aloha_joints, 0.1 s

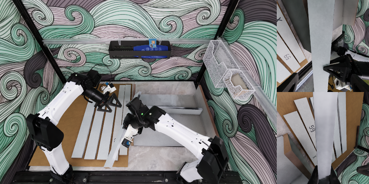R joints 48 83 73 -48 -16 -110, 209 -2 209, 14 56 -81, 25 77 58, 15. L joints -21 107 109 -85 48 -8, 295 59 265, -19 -72 -66, -18 -64 75, 92. Camera -127 -75 895, 65 1 -76, 0 -100 -1
[-0.364, 1.867, 1.896, -1.482, 0.835, -0.145, 0.99, 0.833, 1.452, 1.271, -0.836, -0.283, -1.920, 0.16]

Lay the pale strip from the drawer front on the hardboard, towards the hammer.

[-0.364, 1.867, 1.896, -1.482, 0.835, -0.145, 0.99, 0.829, 1.440, 1.308, -0.778, -0.311, -1.937, 0.00]
